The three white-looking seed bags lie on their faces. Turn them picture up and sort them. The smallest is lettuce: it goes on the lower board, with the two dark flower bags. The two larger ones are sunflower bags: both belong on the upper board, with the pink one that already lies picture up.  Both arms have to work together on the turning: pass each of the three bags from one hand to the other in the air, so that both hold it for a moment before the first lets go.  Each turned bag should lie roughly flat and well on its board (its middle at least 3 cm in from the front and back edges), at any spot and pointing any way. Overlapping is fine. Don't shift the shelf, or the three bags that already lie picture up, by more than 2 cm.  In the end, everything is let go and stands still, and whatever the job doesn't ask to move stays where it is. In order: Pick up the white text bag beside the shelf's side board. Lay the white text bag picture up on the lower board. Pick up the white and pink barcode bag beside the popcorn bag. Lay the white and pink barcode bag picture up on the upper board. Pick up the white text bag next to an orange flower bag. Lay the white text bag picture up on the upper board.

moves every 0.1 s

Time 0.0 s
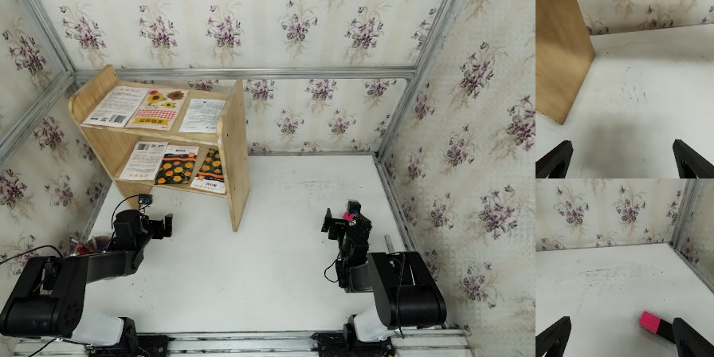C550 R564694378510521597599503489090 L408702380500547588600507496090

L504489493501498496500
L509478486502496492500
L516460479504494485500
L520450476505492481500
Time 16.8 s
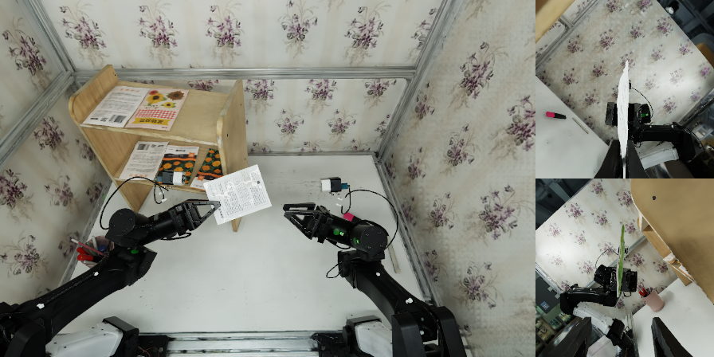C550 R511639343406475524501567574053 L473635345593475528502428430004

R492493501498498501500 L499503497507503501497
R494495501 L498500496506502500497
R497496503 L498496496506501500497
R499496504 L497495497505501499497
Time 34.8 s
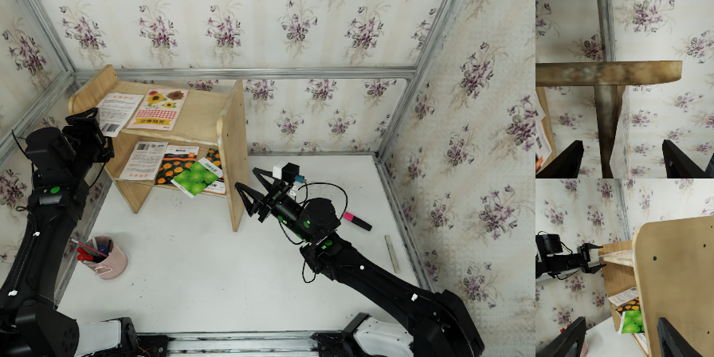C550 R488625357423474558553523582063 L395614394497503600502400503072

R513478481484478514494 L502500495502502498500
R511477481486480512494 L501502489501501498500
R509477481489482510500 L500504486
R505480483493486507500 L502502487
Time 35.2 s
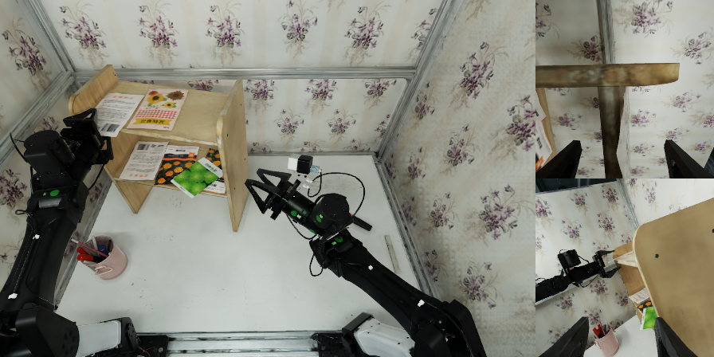C550 R492623355417474550537541583058 L395614393497502600502400502074

R505479484495489506500 L503500488501502498500
R506477484497490506500 L503502490500502498500
R508474486497491506500 L502505491499502497500
R509473486497491507500 L502504491499502497500
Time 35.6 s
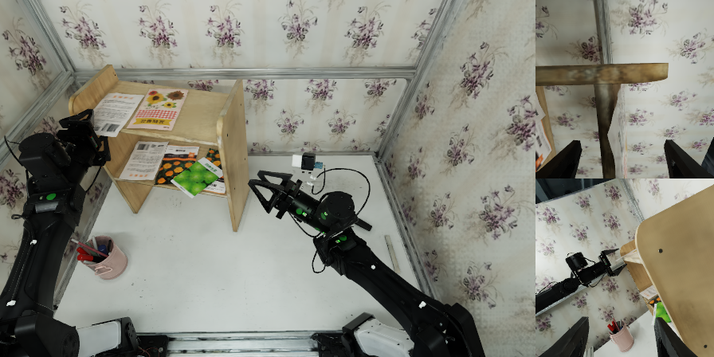C550 R494622354415474545528550582058 L394613390497501600502400501074

R508473486497491507500 L503505490499502497500
R507475485499492506500 L504506491499502497500
R505475486502494504500 L504506493499502497500
R504475486504496504500 L504506495499502498500
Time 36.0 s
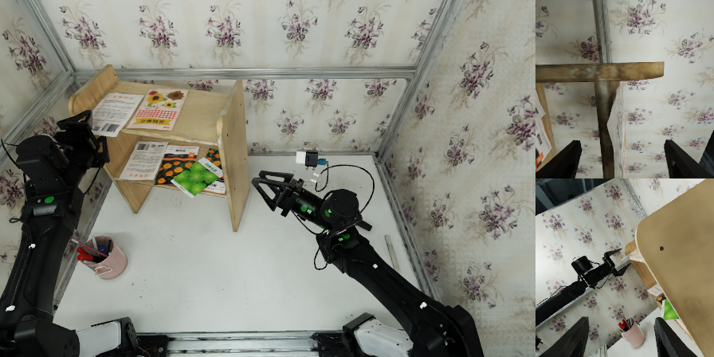C550 R495621354413474542522556580058 L394613389497500600502400500074

R504476487506497503500 L503506496498502498500
R504477488506498503500 L503506496498501498500
R504477488506498503500 L503505496
R504478488506499503500 L503505497
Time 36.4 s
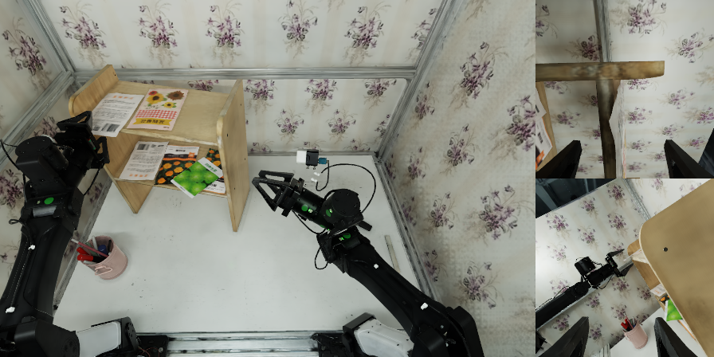C550 R495620353413473541520556580058 L394613388497500600502400500074

R503480490506499502500 L502505498
R502487494504500501500 L502505500
R500496498 L501504500
R499503501 L501502500
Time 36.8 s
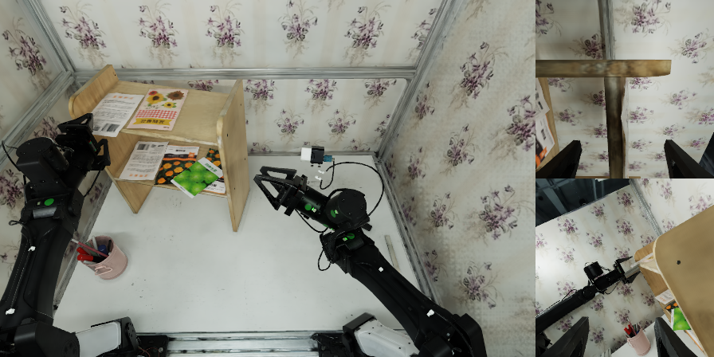C550 R496614350413469539518552583058 L395615388498502600500400502074

R499504501
R499504501
R499504501
R499504501
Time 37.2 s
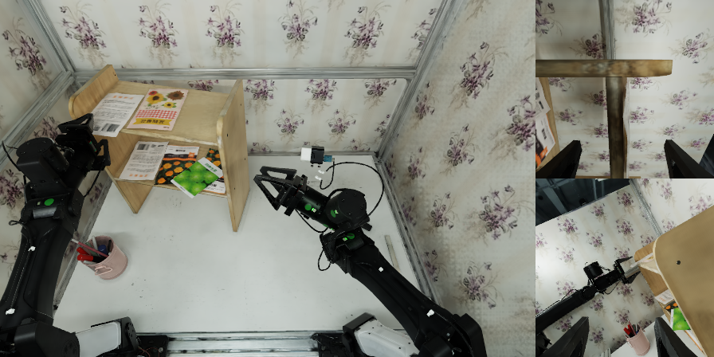C550 R496614350413469539519552583058 L395615388498502600500400502074

R499504502
R500504502
R500503502
R500503501
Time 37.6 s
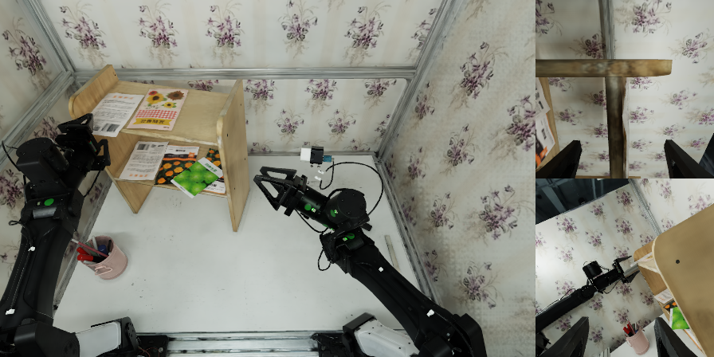C550 R496615351413470539519552583058 L395615388498502600500400502074

R500502501
R500502501
R500502501
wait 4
L500499500501500500460
L500499500501500500460
L500499500501500500460
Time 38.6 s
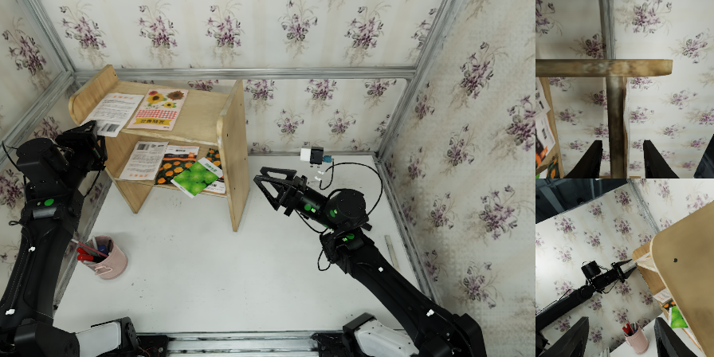C550 R496615351413470540520553583058 L395615388498502600500400502031

L500498501501500500465
L500498501501500500474
L500500501500500500495
L499503501
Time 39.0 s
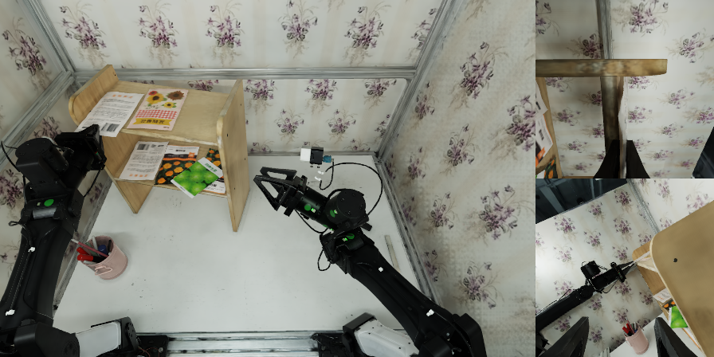C550 R496615351413470540520553583058 L395614388498501600500400501005

L499503501
L499502501
L500502501
L500502501
L500502501
L500502501
L500502501
L500502501
L500502501
L500502501
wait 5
R505498499498497501500 L499491501
R509496498496495502500 L499481501
R512495496494492502495 L499470501502500500497
R513494494493491503495 L498460498505500500497
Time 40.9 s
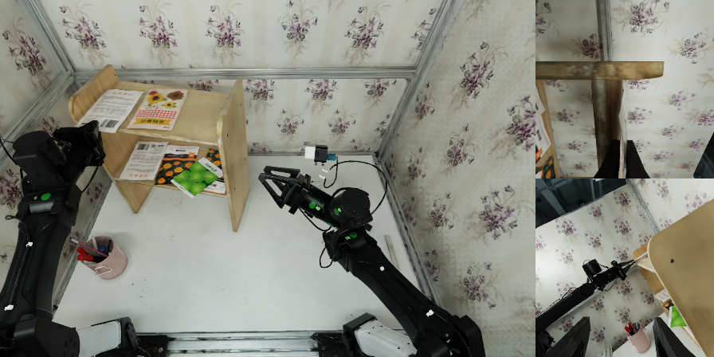C550 R499615352413470539517555581054 L394611389498502600500400502005

R512493491492489503500 L498458489508500500497
R511491489492488503500 L497460482510500500497
R512490488492488502500 L501468470508502501497
R513488487493488502500 L507467458508505503497
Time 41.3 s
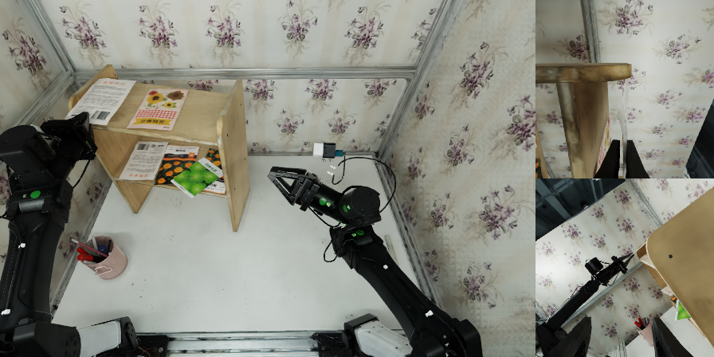C550 R503615352411471535510563577053 L393603386499497600500400497004

R509488487495490502500 L509470463507505503497
R507486487496490502500 L521477467508510506497
R507485487495489502500 L530489475507515508497
R501483491496491501500 L536495479507519511497
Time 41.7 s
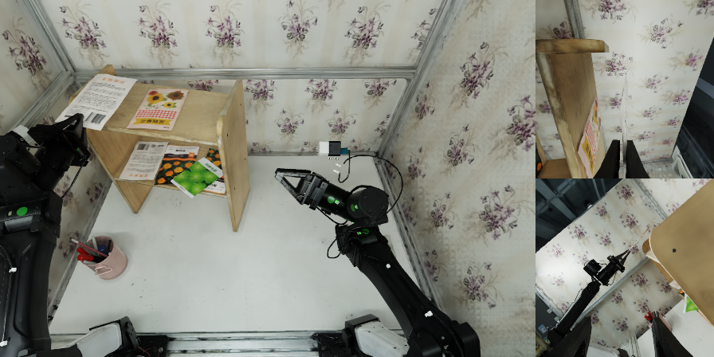C550 R506613350409471531503567574053 L399598376509491599503400491004

R494482494498493501500 L541490480511521513497
R491486496499495501500 L543482479515522514497
R493493498498496500500 L545480479517522514497
R496496500497497500500 L546478477518522514497
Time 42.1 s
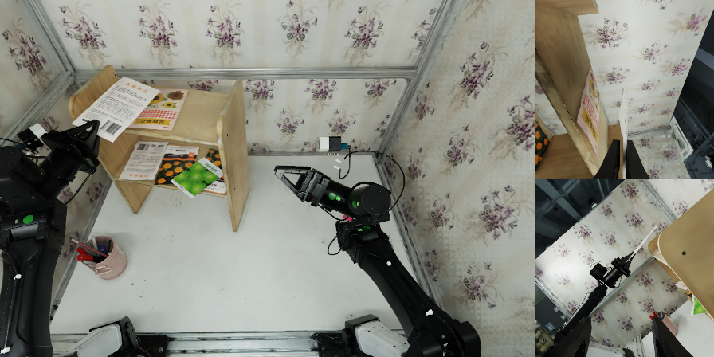C550 R505610349409470528501567574053 L409599373529486595508402483004

R497496500 L548477475519522513497
R497495499 L547477472520522513497
R497495499 L546478470521522512497
R497496499 L546480470521522512497
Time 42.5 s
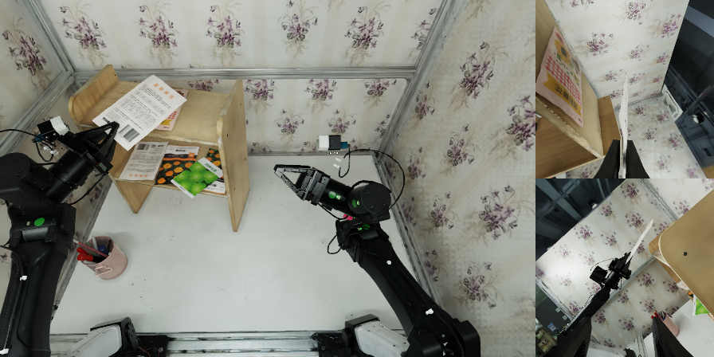C550 R505609349409470527500568574053 L422597368551478583511406469004

R498499499 L546483470521521512497
L547487471521521511497
L546493472521520511497
L545499475521520511497
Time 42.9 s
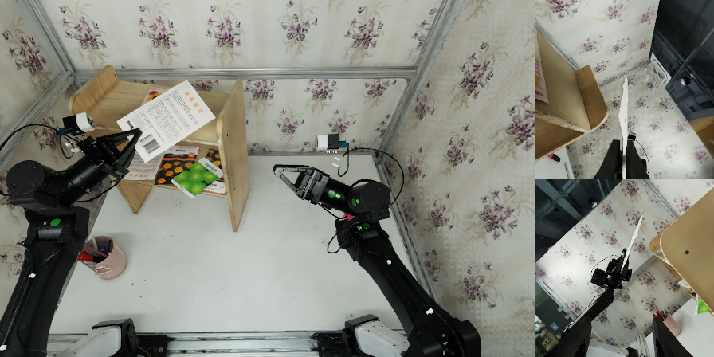C550 R505609349408471527499569572053 L437596362571473565509412453004

L544504479521519511497
L540507482520517510497
L535507484519514508497
L528504485518511506497
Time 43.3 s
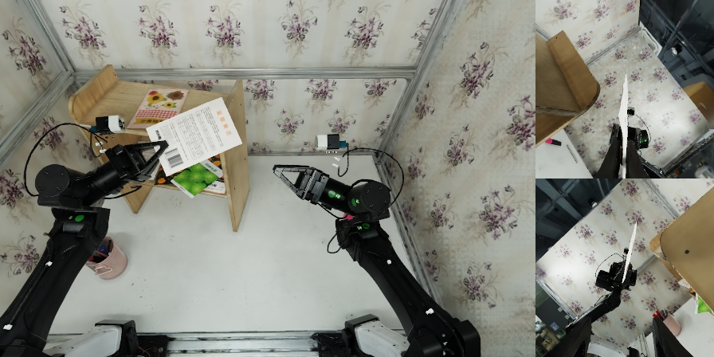C550 R505609349408471526499569572053 L449601358584472546506420441004

L518499487515507504497
L514498488513506504497
L512498490512505503497
L513500491511505503497
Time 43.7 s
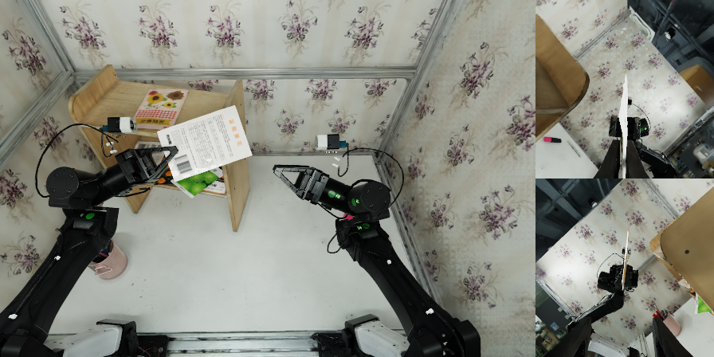C550 R505609349408471526499569572053 L454602356588471537503425434004

L511502493509504502497
L509502494508503502497
L509501494508503501497
L509501494507503501497
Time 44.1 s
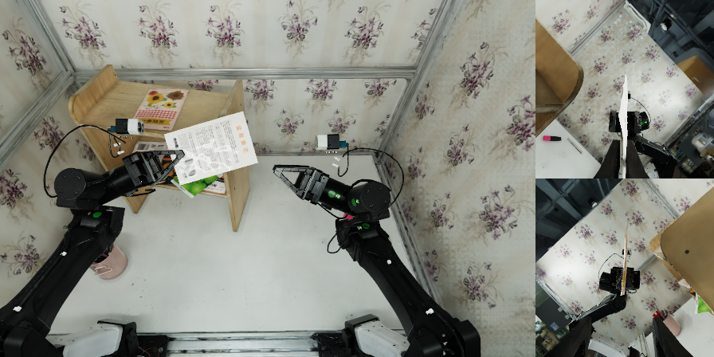C550 R505609349408471526499569572053 L457604355590471531501428430004

L509501495507503501497
L506499495506502501497
L503498496505500500497
L501497497504500500497
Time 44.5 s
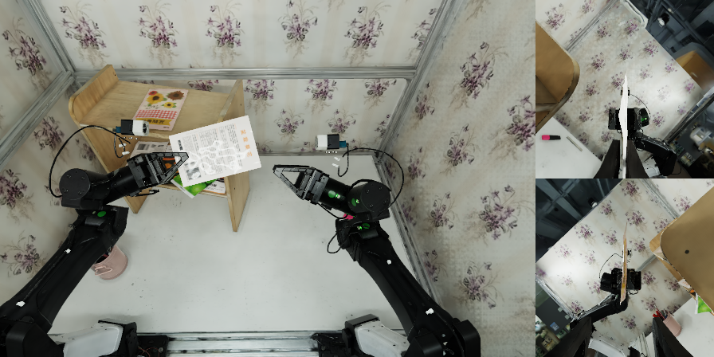C550 R505609349408471526499569572053 L459605354591471529500430429004

L501497497504499500497
L501497497504499500497
L501497497503499500497
L500497498
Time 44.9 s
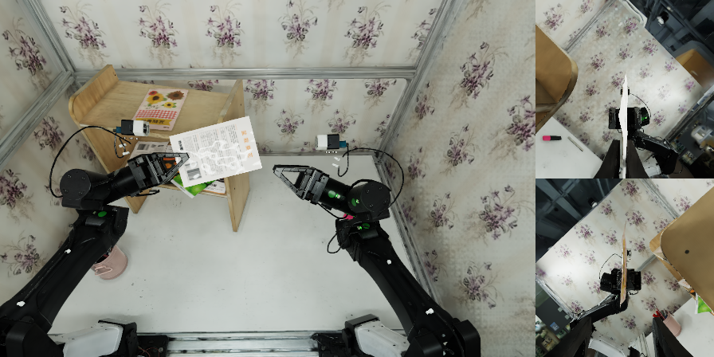C550 R505609349408471526499569572053 L459605354592471528500431428004

L499497498
L499497499
L499497499
L499497499
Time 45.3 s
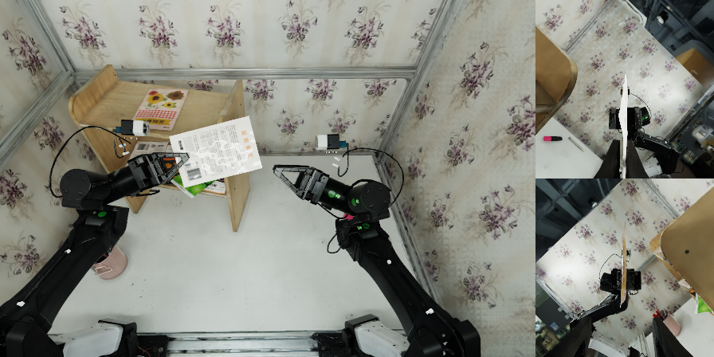C550 R505609349408471526499569572053 L459605354592471528501432427004

L499497499
L500498499
hold
hold
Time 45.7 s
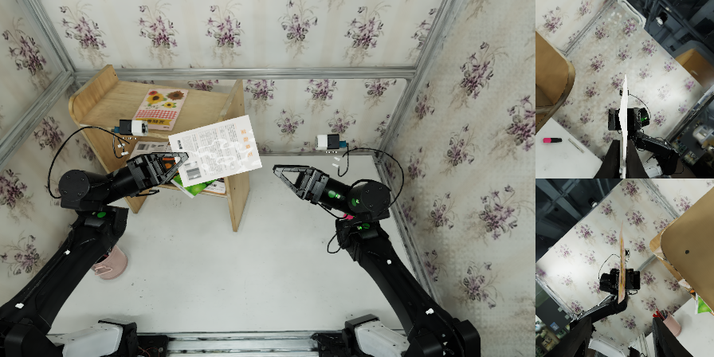C550 R505609349408471526499569572053 L459604353591470528501432426004

hold
hold
R488497502501500500493
R479496504501501500493
R479495506
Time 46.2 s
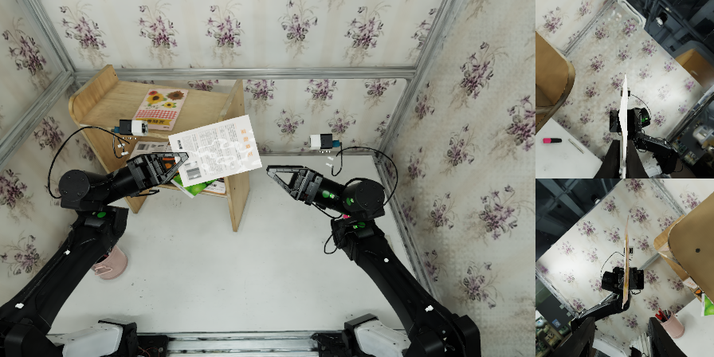C550 R500608348407470523497568574047 L459604353591470528501432426004

R483496510499503500492
R487497512498504500492
R487498511498504500495
R488499509498504499500
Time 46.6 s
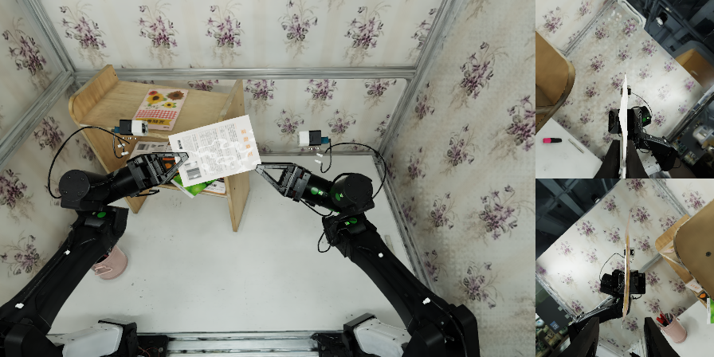C550 R495607349407470523497567574039 L459604353591470528501432426004

R491499509498504499500
R493498508499503500500
R493499509499503500492
R492500508498503500492
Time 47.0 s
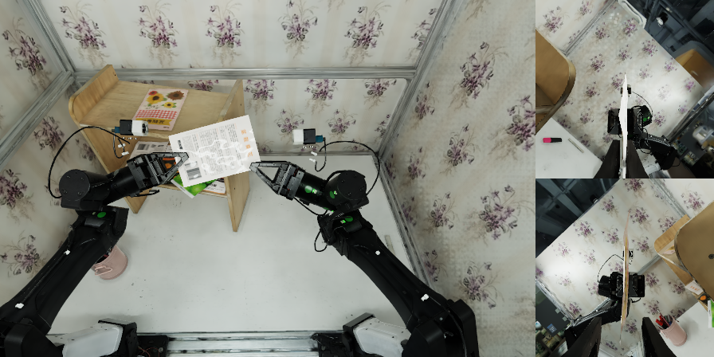C550 R492607350408471524498568574033 L459604354591471528501432427004

R492498507499502500495
R495498506499502500469
R498498506499502500469
R500500505499502499489
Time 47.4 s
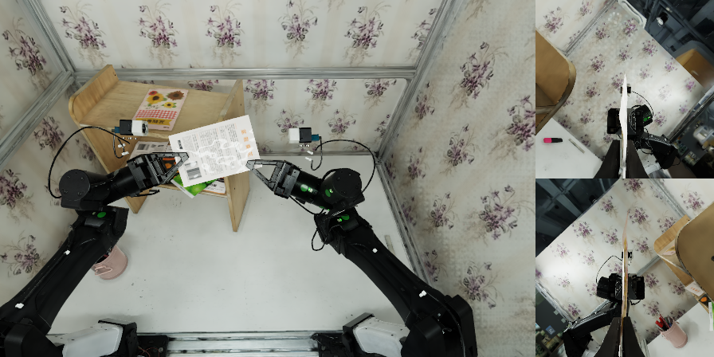C550 R490607351408471525498568573002 L459604354591471529501432426004

R500499504
R500499504
R500499503
R500500503
